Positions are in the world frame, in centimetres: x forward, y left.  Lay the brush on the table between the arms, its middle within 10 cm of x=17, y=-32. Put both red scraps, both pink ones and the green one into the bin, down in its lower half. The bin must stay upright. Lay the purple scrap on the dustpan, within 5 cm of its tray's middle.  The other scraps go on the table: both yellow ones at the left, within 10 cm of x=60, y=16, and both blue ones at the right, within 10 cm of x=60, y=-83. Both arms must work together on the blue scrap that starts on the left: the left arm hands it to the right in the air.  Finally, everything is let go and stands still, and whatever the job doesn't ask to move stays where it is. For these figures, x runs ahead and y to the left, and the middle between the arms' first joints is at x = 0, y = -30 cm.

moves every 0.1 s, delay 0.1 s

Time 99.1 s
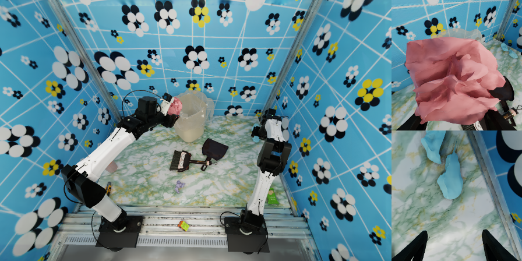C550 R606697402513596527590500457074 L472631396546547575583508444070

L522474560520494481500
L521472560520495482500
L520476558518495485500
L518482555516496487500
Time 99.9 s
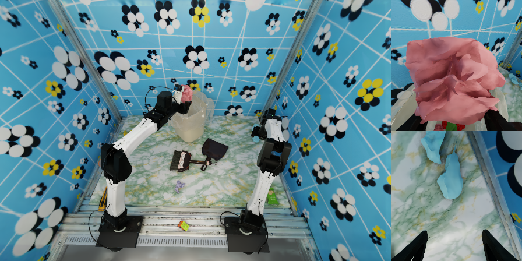C550 R606697402513596527590500457074 L487633426548525584587500450070

L504529524490498505500
L502537520488498506500
L499533513491498505500
L498524509494498503500
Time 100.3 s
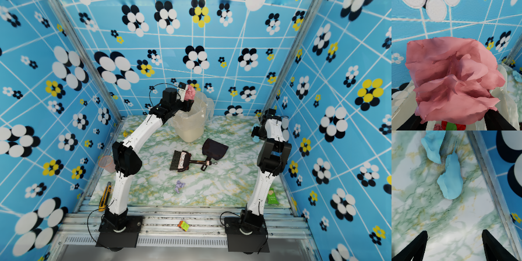C550 R606697402513596527590500457074 L490637433547533582587499451070

L497513506498498501524
L498504508501498499524
L498501509503498499514
L499500509503498498500
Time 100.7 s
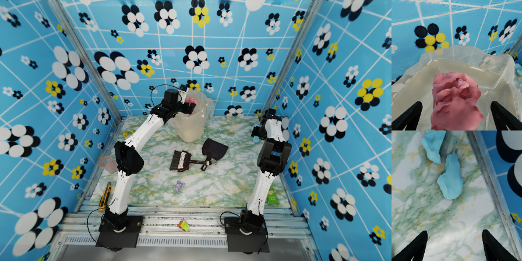C550 R606697402513596527590500457074 L490644433545540580587499451093

L499499509503498498500
L499499508503499499500
L500498506503499499500
L500495503
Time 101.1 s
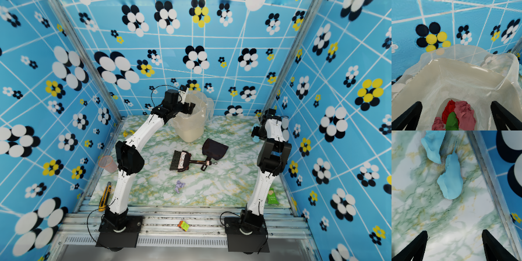C550 R606697402513596527590500457074 L489645435544540580588499452093

L501493500
L501495499
L501498498
L501499498
